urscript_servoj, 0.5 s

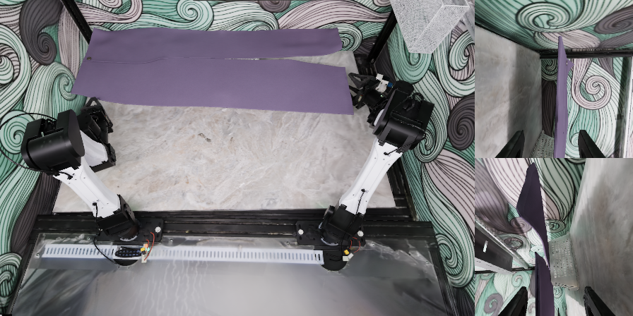R joints -28 136 73 51 -65 82, 526 -420 93, 80 59 -7, -9 -1 -100, 51. L joints 24 106 25 73 3 -87, 397 463 109, 93 33 -14, 15 1 99, 51. Camera -183 -49 862, 46 3 -89, 2 -100 -2
servoj([-0.4957, 2.3732, 1.2795, 0.8823, -1.1329, 1.4336]) # right
rq_move(114) # right
servoj([0.4139, 1.8471, 0.4301, 1.2672, 0.0597, -1.5132]) # left
rq_move(115) # left

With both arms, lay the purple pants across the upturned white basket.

servoj([-0.5374, 2.3046, 1.2195, 0.9247, -1.0922, 1.4427]) # right
rq_move(112) # right
servoj([0.4372, 1.6662, 0.3735, 1.0467, 0.1462, -1.4709]) # left
rq_move(112) # left
